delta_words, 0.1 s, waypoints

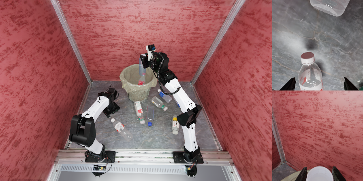R 56 432 666, -52 -1 86, 86 -3 52, 33. L -172 790 409, 1 100 5, 74 -4 68, 63. Camera 903, 1 77 63, 100 -1 0

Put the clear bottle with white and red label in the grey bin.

R right 3 up 31 near 2 tipaway 5 cw 1 tipleft 5 close 33 L left 8 down 10 near 19 tipnear 4 ccw 2 open 1
